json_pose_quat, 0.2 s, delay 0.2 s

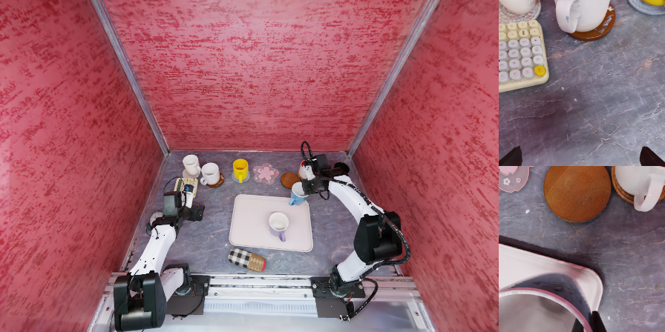R 376 -226 143, 40 9 -91, 20 -98 -1, 8. L 295 301 111, 68 -13 -72, -18 -98 0, 91. Camera -149 37 928, 64 1 -76, 1 -100 0
{"right": {"position": [0.376, -0.226, 0.143], "rotation": [0.024, -0.973, -0.099, -0.207], "gripper": 0.008}, "left": {"position": [0.295, 0.301, 0.111], "rotation": [0.036, 0.923, -0.085, 0.372], "gripper": 0.091}}

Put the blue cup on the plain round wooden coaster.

{"right": {"position": [0.449, -0.225, 0.140], "rotation": [0.000, -0.979, 0.002, -0.205], "gripper": 0.000}, "left": {"gripper": 0.092}}
